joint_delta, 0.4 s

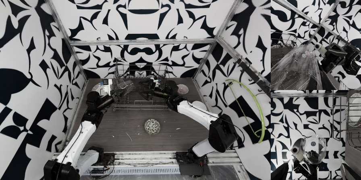R joints 32 89 63 25 -40 90, 343 28 328, 33 94 -2, -1 -2 -100, 87. L joints -11 58 45 16 39 -38, 307 129 351, 61 -79 1, -64 -49 60, 6. Camera -120 67 885, 63 -1 -78, -2 -100 0

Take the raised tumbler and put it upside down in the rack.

R541552561493548500500 L500501500500500500494
